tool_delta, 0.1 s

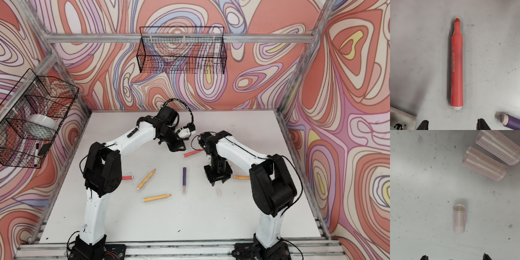R 94 804 373, 5 98 -17, 97 0 26, 43. L -62 789 552, 45 87 18, 39 -1 -92, 37. Camera 878, 0 77 63, 100 0 0

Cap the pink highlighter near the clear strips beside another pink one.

R508501523500504500501 L510500524501501501506
